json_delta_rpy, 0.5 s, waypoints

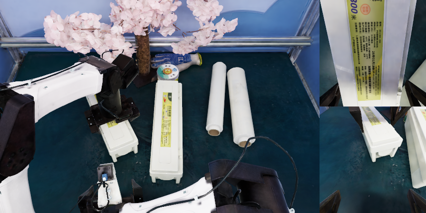R 132 113 90, 85 14 -50, 15 -99 -1, 96. L 331 128 88, 13 4 -99, 42 -91 2, 97. Camera -127 -5 739, 63 -1 -78, -1 -100 0

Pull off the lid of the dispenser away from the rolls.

{"right": {"position": {"x": 0.1, "y": 0.0, "z": 0.0}}, "left": {"position": {"x": -1.6, "y": 0.3, "z": -14.5}, "rotation": {"roll": 0.6, "pitch": 1.0, "yaw": -0.5}}}
